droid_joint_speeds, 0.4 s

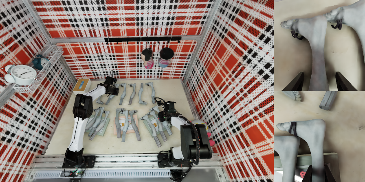R joints 2 80 32 -8 -10 -21, 317 -267 39, 53 18 -83, 41 -91 7, 21. L joints -16 142 114 -30 0 -1, 580 135 17, 51 -14 -85, -27 -96 0, 53. Camera -128 -83 876, 64 1 -77, -1 -100 -2

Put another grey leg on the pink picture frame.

[0.01, 0.00, 0.00, 0.00, 0.01, 0.02, 0.63, -0.01, -0.01, -0.01, 0.00, 0.00, 0.00, 0.92]
